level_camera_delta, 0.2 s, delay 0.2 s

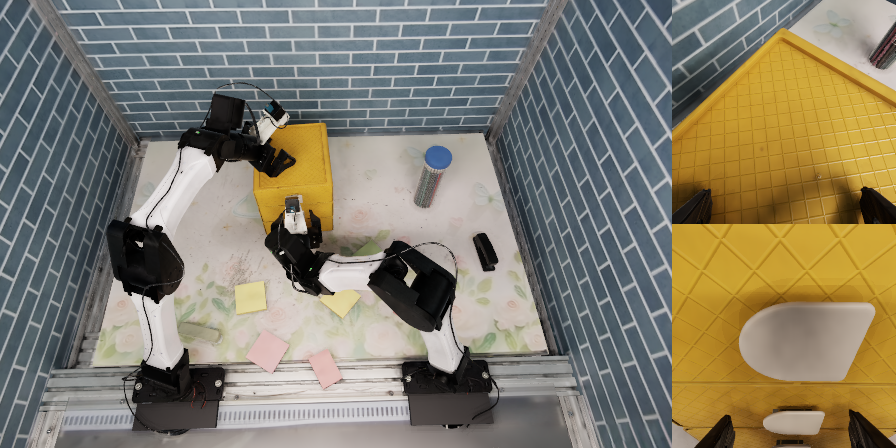R -97 855 515, -11 32 94, 99 -1 12, 69. L -138 748 638, 55 68 49, 68 -2 -74, 92. Camera 986, 0 87 50, 100 0 0

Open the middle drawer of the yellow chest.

R504513505500501500501 L494516490500500501501
